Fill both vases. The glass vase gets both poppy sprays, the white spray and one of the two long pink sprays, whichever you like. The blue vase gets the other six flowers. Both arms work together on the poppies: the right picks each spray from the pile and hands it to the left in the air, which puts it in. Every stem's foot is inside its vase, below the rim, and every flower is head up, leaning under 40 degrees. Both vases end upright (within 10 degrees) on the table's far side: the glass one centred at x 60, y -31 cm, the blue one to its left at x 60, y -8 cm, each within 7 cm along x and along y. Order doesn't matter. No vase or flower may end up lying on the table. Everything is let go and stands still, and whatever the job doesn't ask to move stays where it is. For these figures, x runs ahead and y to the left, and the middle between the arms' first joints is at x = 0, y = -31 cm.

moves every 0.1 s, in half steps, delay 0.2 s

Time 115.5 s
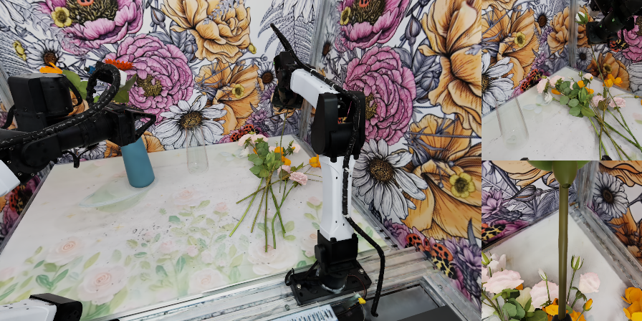C535 R545596473520561576595506470003 L449566380557516581582498443045

R412460486521470513498
R431474491517476512498
R431472487517474512498
R426466483519474512498
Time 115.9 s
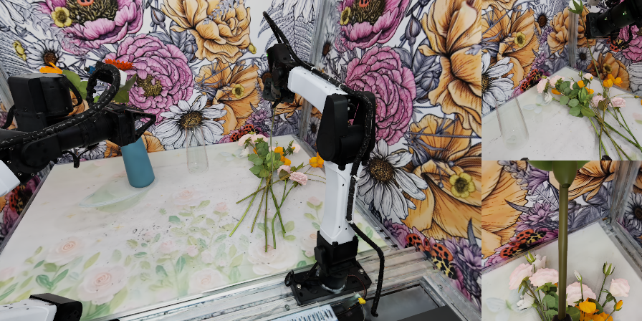C535 R533586468507553585598513484003 L449566380557516581582498443045

R415458478521470513498
R428464484520476510498
R415454478523470513498
R401444469527466515498
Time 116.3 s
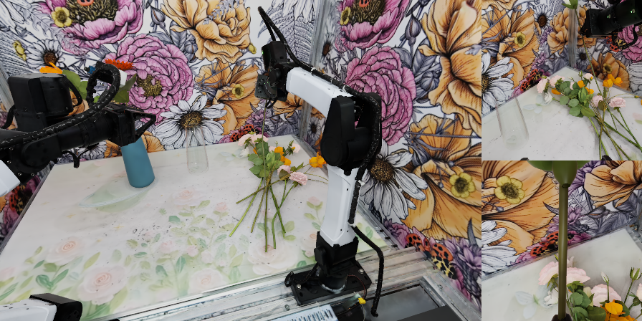C535 R523581464495547588598518496003 L449566380557516581582498443045

R392442463527462515498
R395440461529462515498
R408442465527466515498
R435464480520476510498
